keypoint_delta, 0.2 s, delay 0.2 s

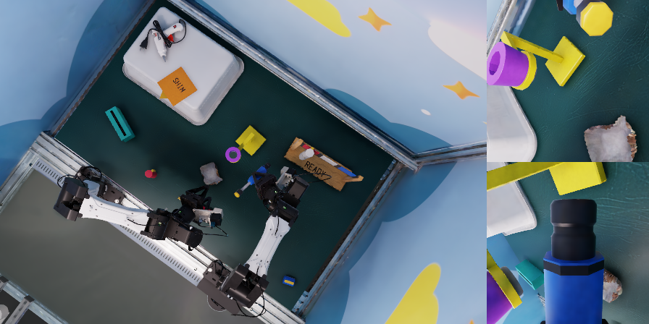R 44 1331 43, -52 65 55, 20 72 -66, 26. L -121 1287 -15, 57 56 60, 10 68 -73, 49. Camera 1471, 0 100 7, 100 0 0

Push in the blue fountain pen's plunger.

R500500500505519483495481517 L563509462523472514511456509
